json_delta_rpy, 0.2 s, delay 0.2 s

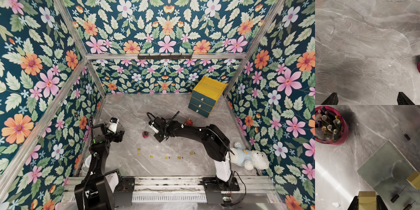R 291 56 52, 27 23 -93, 73 -68 4, 20. L 294 329 124, 73 -20 -65, -26 -97 0, 69. Camera -113 62 906, 63 0 -78, 0 -100 -1

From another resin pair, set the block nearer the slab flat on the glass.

{"right": {"position": {"x": 17.5, "y": -5.3, "z": 0.3}, "rotation": {"roll": 0.4, "pitch": -0.2, "yaw": 8.1}, "grip": 0.00}, "left": {"grip": 0.76}}
